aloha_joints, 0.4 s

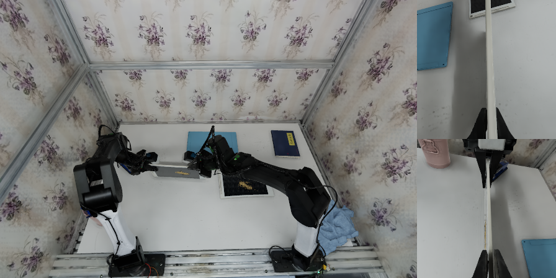R joints 42 109 80 -8 -26 -36, 333 109 161, 23 80 -55, 96 -9 26, 6. L joints 14 113 87 -73 45 117, 355 270 114, 6 -71 -70, -98 9 -17, 5. Camera -129 56 882, 65 -3 -76, -3 -100 2
[0.240, 1.981, 1.514, -1.268, 0.778, 2.037, 0.06, 0.740, 1.911, 1.391, -0.148, -0.458, -0.637, 0.06]

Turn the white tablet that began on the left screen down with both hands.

[0.310, 1.710, 1.231, -0.941, 0.880, 2.037, 0.00, 0.822, 1.808, 1.216, -0.048, -0.144, -0.792, 0.00]
